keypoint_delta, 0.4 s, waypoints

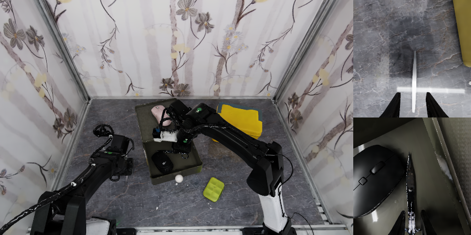R 5 712 412, -32 95 2, 10 1 99, 20. L -219 829 380, -3 95 32, 100 1 5, 32. Camera 886, 1 78 63, 100 -1 0

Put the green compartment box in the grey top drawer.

R505488496502500504501500495 L500497499499499503507500505
